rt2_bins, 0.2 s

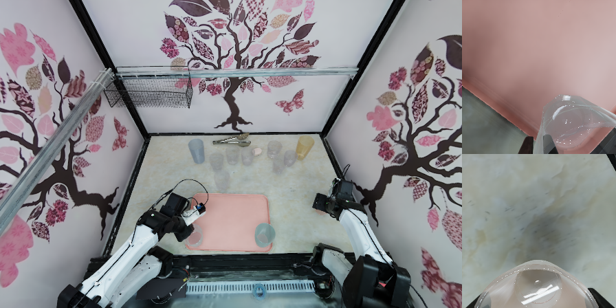R 228 -388 79, 44 -20 -88, -42 -91 0, 73. L 141 212 79, 21 -27 -94, -81 -58 -2, 9. Camera -115 40 887, 62 -1 -78, -2 -100 -1

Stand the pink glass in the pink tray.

0 125 168 148 127 127 168 65 128 128 128 128 128 128 163
